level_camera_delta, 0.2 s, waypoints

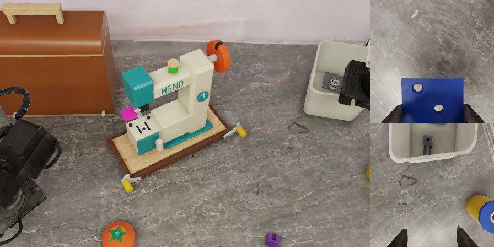R 340 497 424, 12 92 37, 95 -1 -30, 49. L -287 607 250, -34 91 26, 63 1 78, 57. Camera 681, 3 81 59, 100 -4 0

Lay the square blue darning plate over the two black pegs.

R480508474483505500501 L516499519501525496490
